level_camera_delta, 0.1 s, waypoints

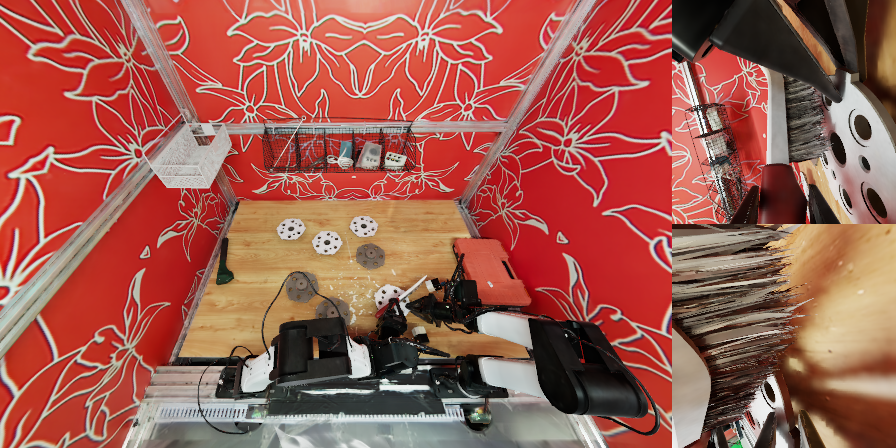R 250 765 269, -74 58 33, 53 81 -25, 15. L 177 712 257, 28 17 94, -23 97 -11, 30. Camera 791, -1 76 64, 100 1 0

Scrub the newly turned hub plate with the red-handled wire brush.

R503490498500499500520 L498464504502496496470
